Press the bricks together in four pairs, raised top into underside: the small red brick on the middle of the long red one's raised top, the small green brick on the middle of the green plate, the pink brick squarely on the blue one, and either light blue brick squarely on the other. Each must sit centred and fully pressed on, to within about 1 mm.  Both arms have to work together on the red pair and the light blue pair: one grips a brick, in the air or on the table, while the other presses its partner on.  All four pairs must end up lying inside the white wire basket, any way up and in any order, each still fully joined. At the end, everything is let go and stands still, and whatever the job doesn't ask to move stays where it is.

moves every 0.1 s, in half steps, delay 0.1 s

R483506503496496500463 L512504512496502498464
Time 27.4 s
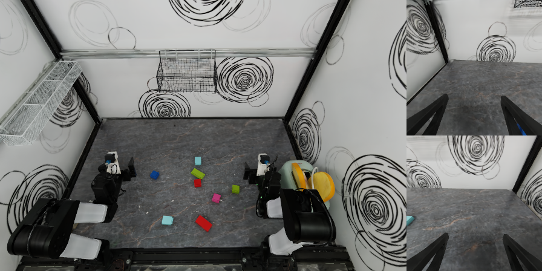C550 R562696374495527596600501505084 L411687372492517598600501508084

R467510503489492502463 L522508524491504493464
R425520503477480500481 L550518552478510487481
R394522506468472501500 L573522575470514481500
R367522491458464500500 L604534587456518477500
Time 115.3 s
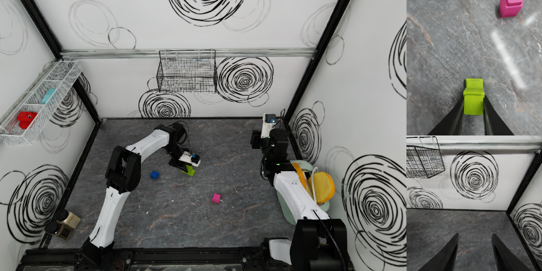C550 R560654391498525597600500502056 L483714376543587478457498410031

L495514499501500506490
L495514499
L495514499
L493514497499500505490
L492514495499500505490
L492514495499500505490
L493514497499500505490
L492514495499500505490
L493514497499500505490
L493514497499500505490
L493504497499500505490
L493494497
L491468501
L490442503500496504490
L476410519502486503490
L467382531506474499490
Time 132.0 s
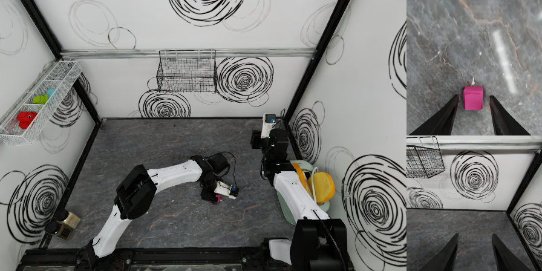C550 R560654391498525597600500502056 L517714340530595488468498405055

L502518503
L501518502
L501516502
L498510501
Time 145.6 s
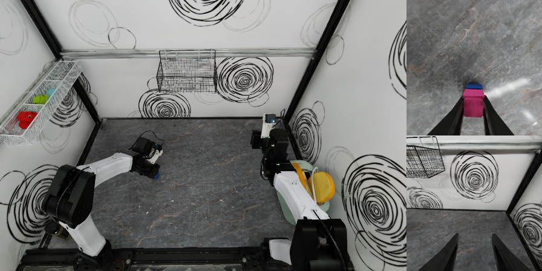C550 R560654391498525597600500502056 L443711370514594530592499460031

L497522488494500501490
L496526489492500502490
L496526489492500502490
L496526489492500502490
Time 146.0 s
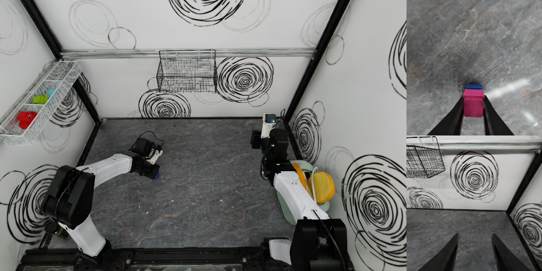C550 R560654391498525597600500502056 L443711370514594531592499460031

L496526489492500502490
L497526488492500502490
L497526488492500502490
L497526488492500502490
L496524489492500502490
L496520489492500502490
L496516489492500502490
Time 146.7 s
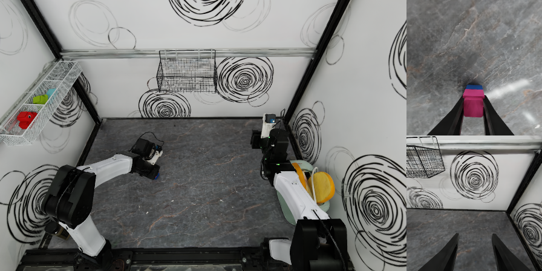C550 R560654391498525597600500502056 L443712369514594531592499460031

L497516488492500502490
L498516489493500504490
L498516489493500504490
L496516489492500502490
L496516489492500502490
L496516489492500502490
L496516489492500502490
L496516489492500502490
L497516488492500502490
L498506489492500502490
L498496489492500502490
L495468491492500502490
L491440493494498501490
L478404511500494500490
L468372533510490494490
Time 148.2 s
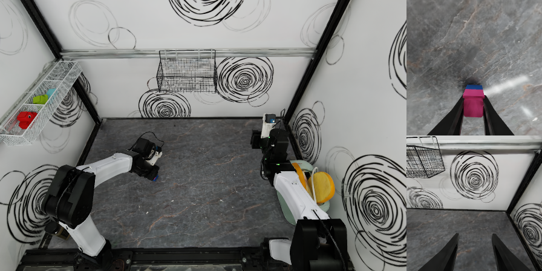C550 R560654391498525597600500502056 L441711367512596524592499461031

L441344557522482489490
L421330563528478485490
L406330557532476483490
L402332547533478485490
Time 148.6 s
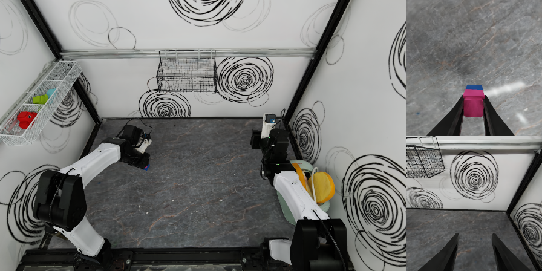C550 R560654391498525597600500502056 L427690376512593535597497476031

L401332534534480487490
L402328526535480488490
L401324510538482489490
L400322500539482491490
